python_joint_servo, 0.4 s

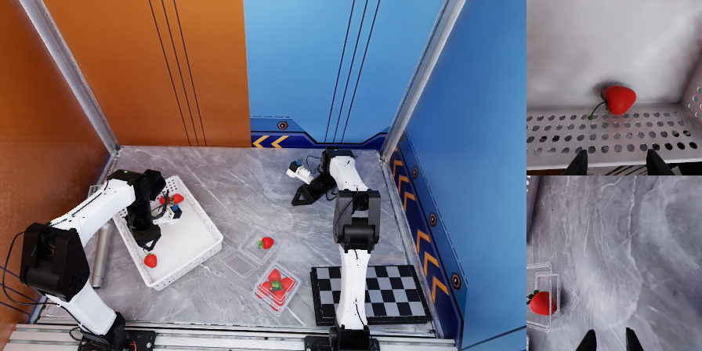R joints 1 134 113 -73 -40 -47, 438 -196 80, -6 63 -77, 72 -51 -47, 23. L joints -12 98 77 -81 -5 36, 255 266 114, -18 13 -98, -75 -66 5, 45. Camera -141 -108 920, 64 3 -77, 3 -100 -1
right.servo_j([0.018, 2.332, 1.970, -1.282, -0.693, -0.825])
right.gripper.move(0.023)
left.servo_j([-0.207, 1.708, 1.348, -1.419, -0.087, 0.623])
left.gripper.move(0.045)

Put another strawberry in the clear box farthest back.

right.gripper.move(0.022)
left.servo_j([-0.196, 1.738, 1.299, -1.364, -0.083, 0.651])
left.gripper.move(0.044)
